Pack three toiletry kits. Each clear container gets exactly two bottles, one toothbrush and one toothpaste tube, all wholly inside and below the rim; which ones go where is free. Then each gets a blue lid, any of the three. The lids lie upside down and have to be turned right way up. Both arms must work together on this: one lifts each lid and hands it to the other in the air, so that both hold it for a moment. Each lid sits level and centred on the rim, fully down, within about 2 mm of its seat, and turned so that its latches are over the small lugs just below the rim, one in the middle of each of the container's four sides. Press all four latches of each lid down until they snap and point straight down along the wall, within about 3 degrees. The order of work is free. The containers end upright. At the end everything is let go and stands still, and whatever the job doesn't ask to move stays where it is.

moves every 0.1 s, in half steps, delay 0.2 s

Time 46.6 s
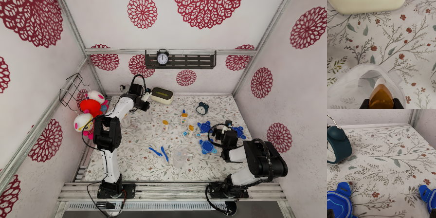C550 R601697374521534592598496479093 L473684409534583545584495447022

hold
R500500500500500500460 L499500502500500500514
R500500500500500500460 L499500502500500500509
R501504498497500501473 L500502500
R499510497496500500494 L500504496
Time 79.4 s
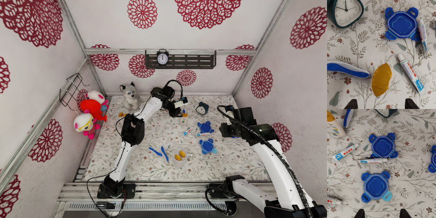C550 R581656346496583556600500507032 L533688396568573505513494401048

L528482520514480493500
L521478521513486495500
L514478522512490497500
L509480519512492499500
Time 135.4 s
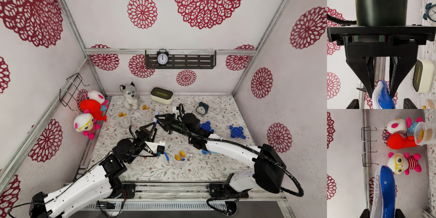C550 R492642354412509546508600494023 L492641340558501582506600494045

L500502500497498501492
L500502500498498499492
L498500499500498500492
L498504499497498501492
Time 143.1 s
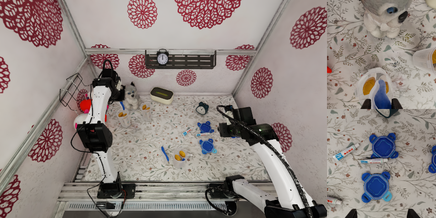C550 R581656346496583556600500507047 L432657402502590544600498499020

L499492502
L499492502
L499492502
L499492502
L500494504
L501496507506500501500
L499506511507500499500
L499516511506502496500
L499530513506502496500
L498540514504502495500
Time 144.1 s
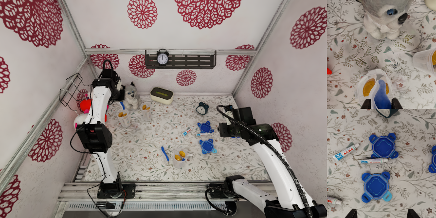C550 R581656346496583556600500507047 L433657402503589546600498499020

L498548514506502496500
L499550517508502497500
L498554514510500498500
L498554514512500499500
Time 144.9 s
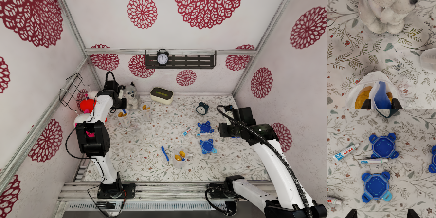C550 R581656346496583556600500507047 L432675402505589546600496498020

L498540499
L498532495500500500500
L499516497
L498510499
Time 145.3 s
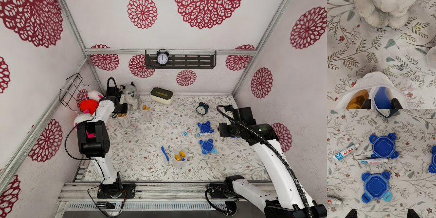C550 R581656346496583556600500507047 L432684400505589546600495498020

L497510496
L497510496
L499510497
L499510497
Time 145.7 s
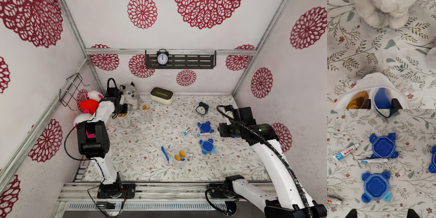C550 R581656346496583556600500507047 L432685401505588547600495498020

L498510495
L498510495
L498508495
L498508495
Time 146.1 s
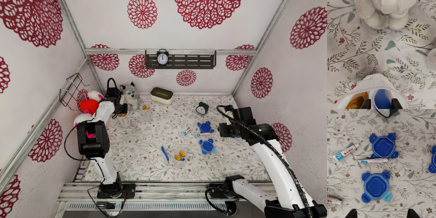C550 R581656346496583556600500507047 L432685401505588548600495498020

L500508496
L500508496
L500508496
L500508496
L500508496
L500508496
L500508496
L498504499
L500500504
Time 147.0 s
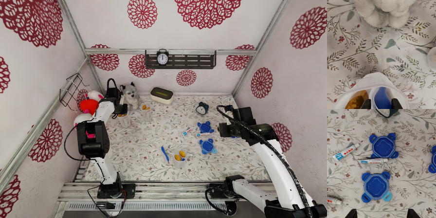C550 R581656346496583556600500507047 L432685400506588547600495498020

L500500504
L500500504
L500500504
L500500504
L500500504
L500500504
L500500504501500498514
L500498504503500499509
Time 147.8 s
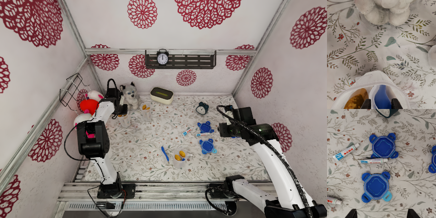C550 R581656346496583556600500507047 L432686400506589546600495498020

L500496504
L500496504
L501496503
hold
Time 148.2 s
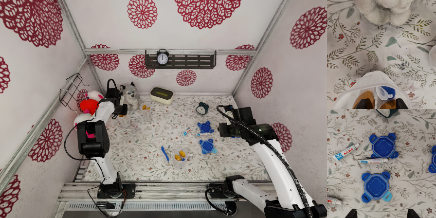C550 R581656346496583556600500507047 L431686400506589546600495498030

hold
hold
L502500496498500499500
L502494492496500500500
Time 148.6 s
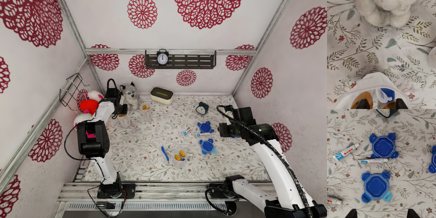C550 R581656346496583556600500507047 L431686400506588547600495498030

L501490489494500499500
L503472488494502499500
L506452492
L522430506505508498500
L539422512512514499500
L575424515520528496500
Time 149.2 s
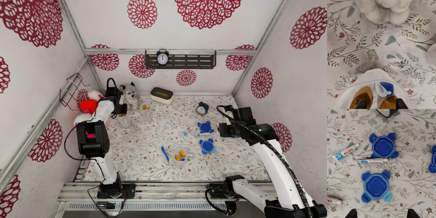C550 R581656346496583556600500507047 L431684400506589545600495498030

L609422518527540495500
L647420512534552494500
L668418510542558491500
L683432496540564490500
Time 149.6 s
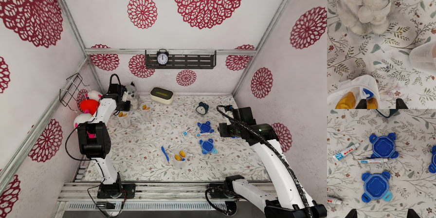C550 R581656346496583556600500507047 L441677402513586549599494486030

L690448485538568489500
L693466476535568488500
L693476469533568487500
L690486463528568487500
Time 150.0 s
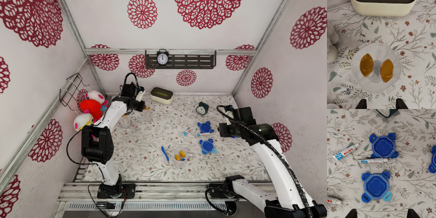C550 R581656346496583556600500507047 L470672400533577554589494454030

L689494460526566486500
L685516459522564486500
L682544455516562490500
L679564449511562490500
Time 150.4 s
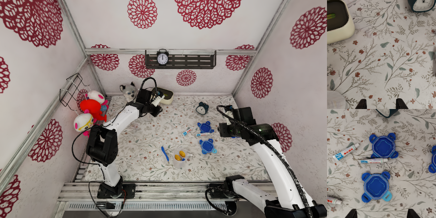C550 R581656346496583556600500507047 L499672393555569547568497427030

L674566445511560490500
L669562440512558488500
L667556437513556486500
L652544441514550484500
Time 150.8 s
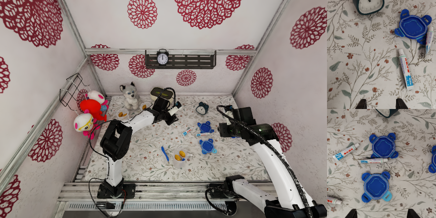C550 R581656346496583556600500507047 L526686383568568529542496410030

L635540442511544485500
L600528456508532488500
L572518470506522492500
L543500485506514492500
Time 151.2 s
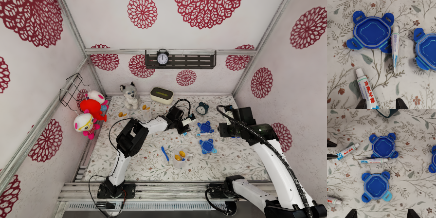C550 R581656346496583556600500507047 L548699372574566513520497402030

L529488496506510492500
L522484501505506494500
L519484502503506493500
L517486501503506495500
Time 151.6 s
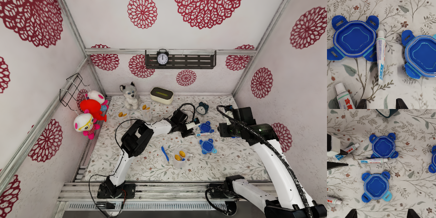C550 R581656346496583556600500507047 L553702369575565509514498401030

L517488501503506495500
L513490500502504496500
L508496497
L504502497
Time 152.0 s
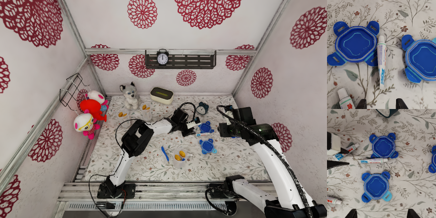C550 R581656346496583556600500507047 L554700369577563509512499401030

hold
hold
hold
hold
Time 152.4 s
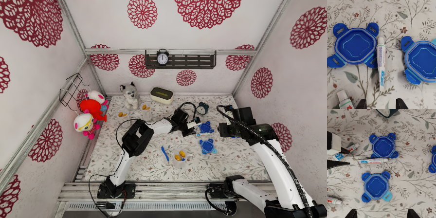C550 R581656346496583556600500507047 L555701369577563508512498401030

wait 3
L505502503501500498514
L509506504501498498514
L519518507502498496508
L528530506
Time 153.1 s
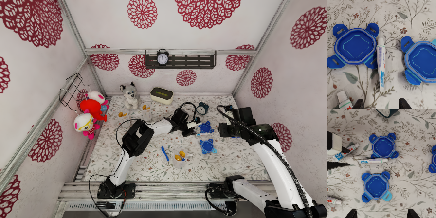C550 R581656346496583556600500507047 L555701369577563508512499401035

L532542506
L533548505
L526546506
L518542509502494501500
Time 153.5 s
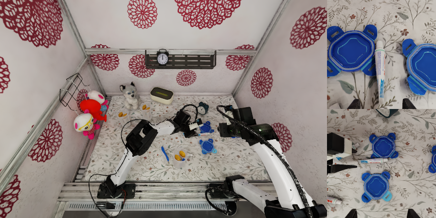C550 R581656346496583556600500507047 L560706369578562507510499401043

L510534511502494501500
L506528511502494501500
L502522510502494501500
L498518508499494502500
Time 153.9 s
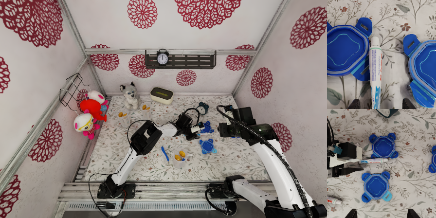C550 R581656346496583556600500507047 L563713369578562507509499400043

L498512508499494502500
L497508507499494502500
L497506507499494502500
L497506507499494502500
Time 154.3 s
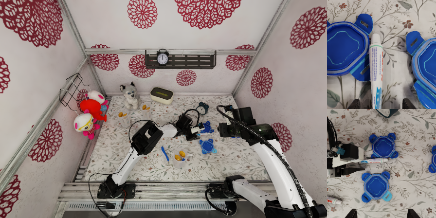C550 R581656346496583556600500507047 L563715369578562507509499400043

L497506505499494502500
L497506505499494502500
L496506505
L496506503
L497506501
